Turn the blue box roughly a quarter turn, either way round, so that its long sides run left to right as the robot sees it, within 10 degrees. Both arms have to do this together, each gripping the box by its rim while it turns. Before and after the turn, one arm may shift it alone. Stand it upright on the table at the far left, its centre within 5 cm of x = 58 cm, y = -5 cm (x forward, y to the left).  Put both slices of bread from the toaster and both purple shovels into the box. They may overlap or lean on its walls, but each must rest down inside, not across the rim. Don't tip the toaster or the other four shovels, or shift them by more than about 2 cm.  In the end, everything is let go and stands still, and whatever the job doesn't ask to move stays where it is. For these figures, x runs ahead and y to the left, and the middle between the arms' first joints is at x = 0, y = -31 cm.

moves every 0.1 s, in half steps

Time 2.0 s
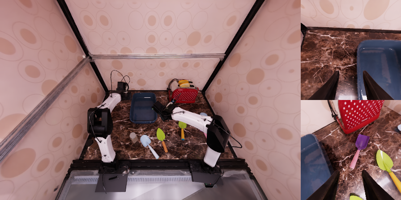C551 R544660355526573563585514449050 L454663395502573568600495502051

R445518464485536502500 L529530531470502490500
R447524460483534503500 L529534527470502490500
R451528462482532502500 L526536526470502490500
R476526461485524498500 L522532510474500492500
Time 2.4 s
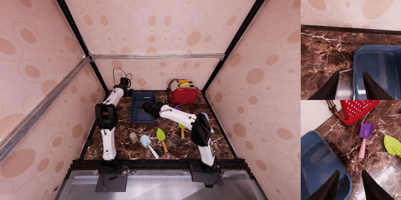C551 R530663353528578556576518437050 L457666403505579561600492502051

R485526465486522497500 L520534502477500493500
R492524468487518494500 L518532496480502494500
R486522473488516496500 L517528501482502494500
R488524472489512493500 L515528502484502493500
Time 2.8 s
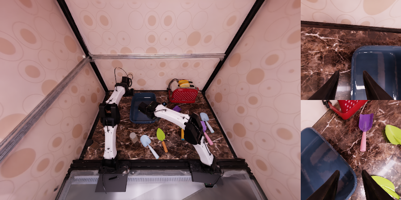C551 R526666351529581551569519430050 L459669406507583556599490503051

R495522473489510493500 L513526499485500495500
R499518475490508492500 L512522497486500497500
R500516477490508492500 L512520497488500496500
R499514479492508491500 L512520497488502496500
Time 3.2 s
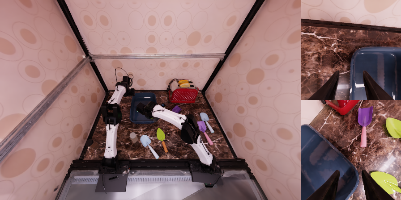C551 R523668350529583548566519427050 L459670407507584553599489503051

R499516479491506489500 L512522497488502496500
R501516478491506489500 L512522497488502496500
R507514477491504489500 L510520494489500497500
R512510478493502488500 L510516489491500496500
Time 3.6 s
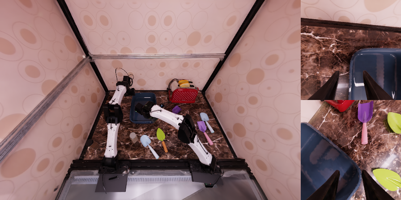C551 R520669349529584546564519425050 L460672408508585551599488503051

R516506481494500487500 L509514488492500498500
R514506482494500487500 L508512490493500497500
R514506482493500485500 L508510490494502499500
R516506483493500485500 L507510493
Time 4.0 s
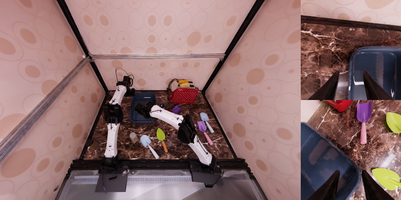C551 R521669349530584546564518425050 L460672407509586550599488503051

R514506484494500487500 L505508497
R513504490496500490500 L503506498
R510500496 L500506500
R506500501
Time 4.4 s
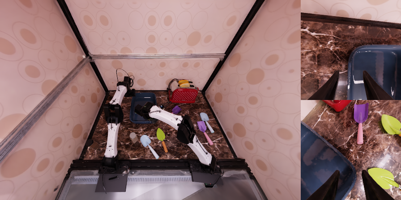C551 R522670347534584543564513424050 L461673407509587548599488503051

R502500503
R500500504 L499496503
R500498504 L499496503
R500496504 L499496503
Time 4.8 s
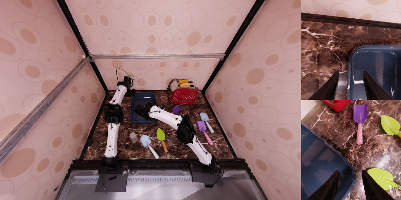C551 R522670347535583543564512424050 L461673407509587548599488503051

R500496504 L498498501
R499498503
hold
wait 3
R498512501 L500512500
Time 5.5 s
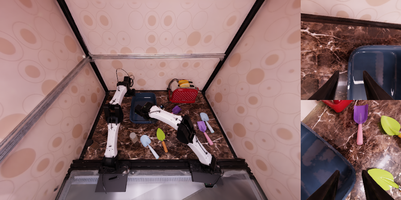C551 R522670347535583544564513425050 L461673407509587549599488503051

R497526499 L502526499
R499542498 L503534498
R498544497 L504522502
R496540498501502502500 L505506509509502499500
